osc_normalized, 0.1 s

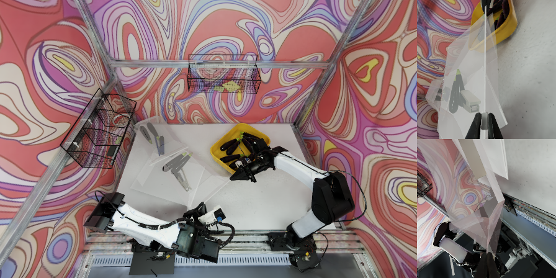R 221 -42 188, -28 89 -36, -48 -46 -75, 2. L 104 93 170, 88 -23 -42, -48 -51 -71, 7. Camera -137 73 892, 64 -1 -77, -1 -100 0

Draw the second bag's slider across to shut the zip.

[0.012, -0.011, 0.000, -0.007, 0.002, 0.013, 1.00, -0.030, 0.021, -0.012, -0.012, 0.009, 0.005, 1.00]
